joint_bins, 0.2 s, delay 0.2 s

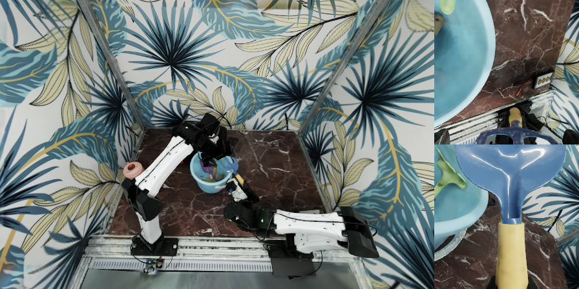R joints 77 73 42 -16 74 4, 220 -81 214, 97 -2 -22, 13 -76 63, 21. L joints -36 104 119 -77 26 -50, 294 7 292, 7 -58 -81, 12 -80 58, 92. Camera -97 47 886, 62 -1 -78, 1 -100 3

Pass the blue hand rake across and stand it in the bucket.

128 128 128 128 128 128 0 128 128 128 128 129 127 235
